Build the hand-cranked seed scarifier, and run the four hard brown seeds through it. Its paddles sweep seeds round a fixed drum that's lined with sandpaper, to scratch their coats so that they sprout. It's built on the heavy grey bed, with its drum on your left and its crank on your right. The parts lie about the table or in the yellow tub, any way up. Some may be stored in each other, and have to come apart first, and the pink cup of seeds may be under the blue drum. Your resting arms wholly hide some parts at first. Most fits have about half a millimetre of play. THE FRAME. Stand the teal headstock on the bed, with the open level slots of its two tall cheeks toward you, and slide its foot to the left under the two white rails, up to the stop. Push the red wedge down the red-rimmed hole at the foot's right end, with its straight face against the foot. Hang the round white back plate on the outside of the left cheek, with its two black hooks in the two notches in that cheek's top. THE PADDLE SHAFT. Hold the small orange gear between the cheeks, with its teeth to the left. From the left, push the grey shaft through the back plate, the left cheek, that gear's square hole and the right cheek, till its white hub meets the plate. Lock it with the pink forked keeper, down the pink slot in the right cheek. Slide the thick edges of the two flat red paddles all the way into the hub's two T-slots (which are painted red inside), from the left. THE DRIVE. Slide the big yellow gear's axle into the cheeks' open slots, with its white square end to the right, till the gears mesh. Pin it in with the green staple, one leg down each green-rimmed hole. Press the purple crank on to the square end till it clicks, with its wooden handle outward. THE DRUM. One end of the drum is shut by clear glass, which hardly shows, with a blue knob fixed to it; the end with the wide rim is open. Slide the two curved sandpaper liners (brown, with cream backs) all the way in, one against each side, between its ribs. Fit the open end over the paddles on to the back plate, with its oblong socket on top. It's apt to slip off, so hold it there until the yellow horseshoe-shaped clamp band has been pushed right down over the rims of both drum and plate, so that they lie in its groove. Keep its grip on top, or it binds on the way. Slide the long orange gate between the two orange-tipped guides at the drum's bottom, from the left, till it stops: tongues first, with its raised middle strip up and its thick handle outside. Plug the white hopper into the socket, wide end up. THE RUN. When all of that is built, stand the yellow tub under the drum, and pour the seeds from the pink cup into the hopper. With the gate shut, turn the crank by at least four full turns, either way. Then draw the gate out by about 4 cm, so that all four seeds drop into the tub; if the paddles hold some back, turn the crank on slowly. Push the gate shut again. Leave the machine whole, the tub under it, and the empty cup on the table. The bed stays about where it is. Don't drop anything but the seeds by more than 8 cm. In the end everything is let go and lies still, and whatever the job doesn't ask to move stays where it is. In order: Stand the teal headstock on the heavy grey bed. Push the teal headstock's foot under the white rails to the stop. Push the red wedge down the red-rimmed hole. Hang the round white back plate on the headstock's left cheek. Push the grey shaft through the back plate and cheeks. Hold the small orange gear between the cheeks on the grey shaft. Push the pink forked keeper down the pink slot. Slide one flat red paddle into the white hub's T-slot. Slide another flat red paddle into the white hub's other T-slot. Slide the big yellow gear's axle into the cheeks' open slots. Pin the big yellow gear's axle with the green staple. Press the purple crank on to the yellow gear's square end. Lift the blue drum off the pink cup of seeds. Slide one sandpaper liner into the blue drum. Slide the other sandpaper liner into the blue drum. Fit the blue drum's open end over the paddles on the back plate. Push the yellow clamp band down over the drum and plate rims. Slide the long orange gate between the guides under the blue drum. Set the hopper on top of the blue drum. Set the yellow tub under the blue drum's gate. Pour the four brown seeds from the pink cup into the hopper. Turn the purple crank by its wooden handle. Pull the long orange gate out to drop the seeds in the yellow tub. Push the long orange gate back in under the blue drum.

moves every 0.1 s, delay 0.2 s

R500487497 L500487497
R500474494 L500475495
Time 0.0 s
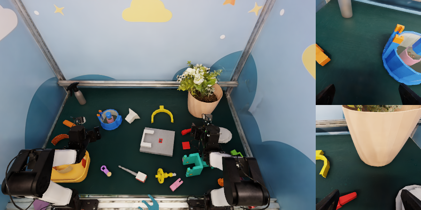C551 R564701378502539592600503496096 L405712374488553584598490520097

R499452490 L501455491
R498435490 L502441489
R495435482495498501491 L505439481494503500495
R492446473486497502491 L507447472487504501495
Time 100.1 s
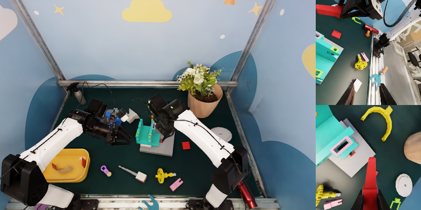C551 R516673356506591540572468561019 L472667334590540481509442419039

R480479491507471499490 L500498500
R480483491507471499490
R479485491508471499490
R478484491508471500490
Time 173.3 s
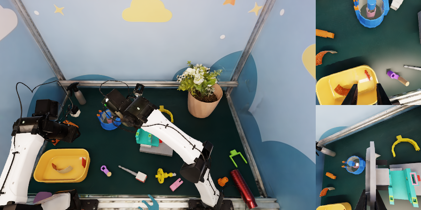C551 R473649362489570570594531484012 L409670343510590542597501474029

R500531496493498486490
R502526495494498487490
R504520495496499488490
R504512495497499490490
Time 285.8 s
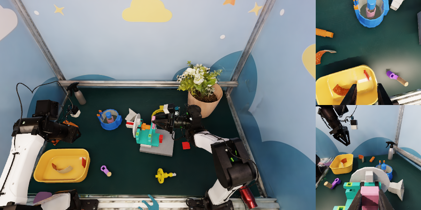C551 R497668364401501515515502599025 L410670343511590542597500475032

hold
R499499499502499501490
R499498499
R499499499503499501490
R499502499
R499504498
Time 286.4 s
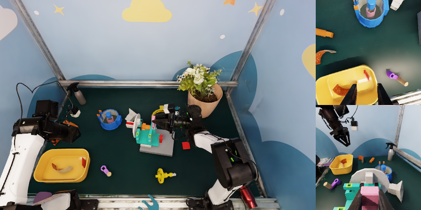C551 R496667364401500515515501599025 L410670343511590542597500475032

R501506500
R503509502
R501510501
R500512500
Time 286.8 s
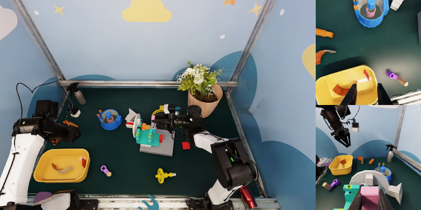C551 R496666363401499515515498599025 L410670343511590542597500475032

R501515501
R502518502497500499490
R502518503497500499490
R502516503
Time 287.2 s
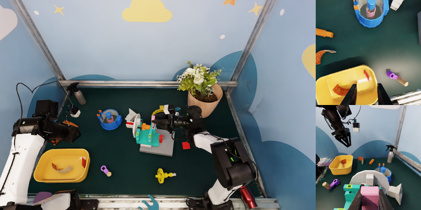C551 R496666363401499515515497599025 L410670343511590542597500475032

R502512502
R503510502
R503510501
R503510502
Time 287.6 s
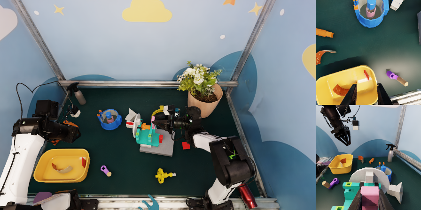C551 R496668363401499515515497599025 L410670343511590542597500475032

R502510502
R502509501
R501508501
R501507501
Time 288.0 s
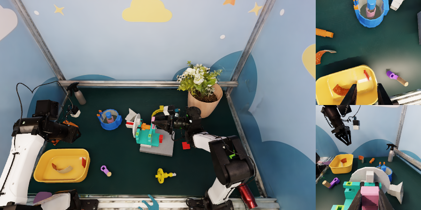C551 R496669363401499514514497599025 L410670343511590542597500475032

R501505501
R501503501
hold
hold
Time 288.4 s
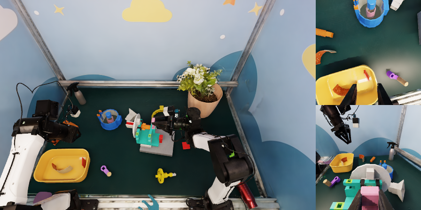C551 R496671363401500514514500599025 L410670343511590542597500475032

R500498500
R501498501
R501498501
R500498500
R500498500
R500497500
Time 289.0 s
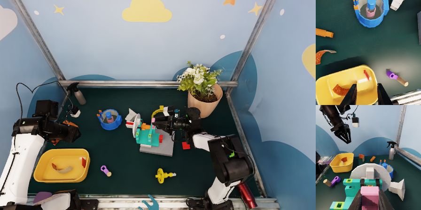C551 R496671363401500514514500599025 L410670343511590542597500475032

R500497500
R500497500
R500497500
R500497500
R500497500
R500497500
R500500500501500501507
R500503500
R500506500
R500510500
R500514501
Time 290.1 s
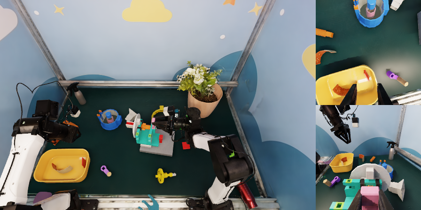C551 R496671363401500514514500599025 L410670343511590542597500475032

R500515501
R500517501
R500516501
R500515501
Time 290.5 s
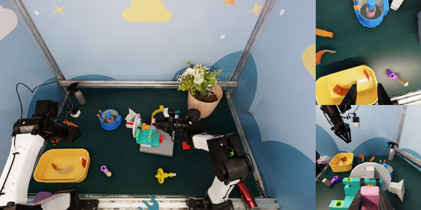C551 R496672363401499514514498599025 L410670343511590542597500475032

R500513501
R500510501
R500509501
R500509501
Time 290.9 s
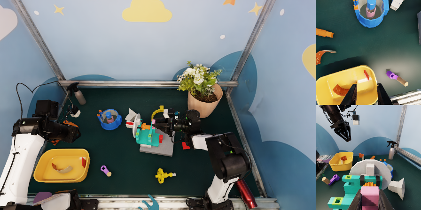C551 R496675363401499514514498599025 L410670343511590542597500475032

R500509501
R500508501
R500508501
R500500500500500500500
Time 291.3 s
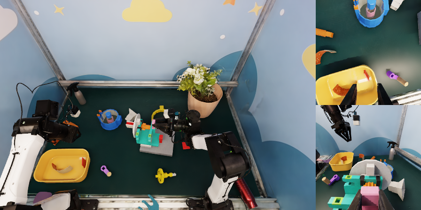C551 R496675363401498513513498599025 L410670343511590542597500475032

hold
hold
hold
R500500500500500500514
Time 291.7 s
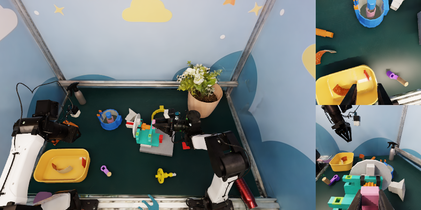C551 R497675363401498513513498599025 L410670343511590542597500475032

R500500500500500500510
R500500500500500500506
hold
R500498500
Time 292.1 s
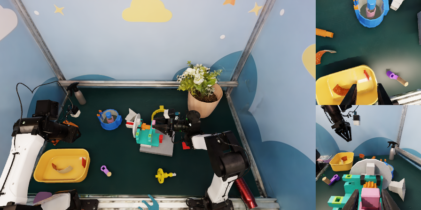C551 R497675363401498513513498599036 L410670343511590542597500475032

R500498500
R500498500
R500498500
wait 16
R508499499
R516500498
R522500496
R521499493
R516498491501497500500
R512497491501496500500
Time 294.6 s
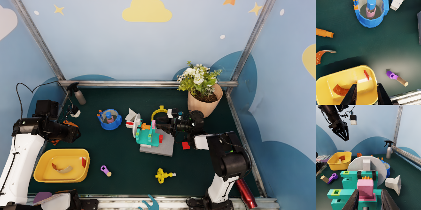C551 R502676364401498516516499599036 L410670343511590542597500475032

R507498491501496500500
R506500492501497500500
R507501492
R509500492
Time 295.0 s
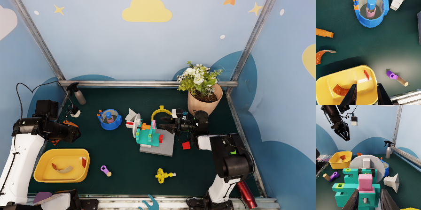C551 R505675364401498516516498599036 L410670343511590542597500475032

R510499493
R508498493
R505499493501497500500
R502500493
